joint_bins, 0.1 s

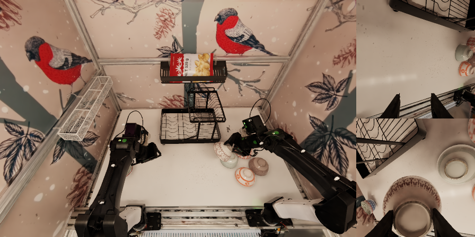R joints 21 75 67 -52 -15 55, 282 -151 188, 34 42 -84, -42 -74 -53, 48. L joints -2 68 65 -67 27 -16, 243 223 192, 27 -44 -86, 9 -88 47, 38. Camera -107 112 855, 66 -1 -75, -3 -100 -2

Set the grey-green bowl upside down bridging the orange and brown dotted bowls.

128 131 130 127 135 126 8 131 130 127 128 122 133 107
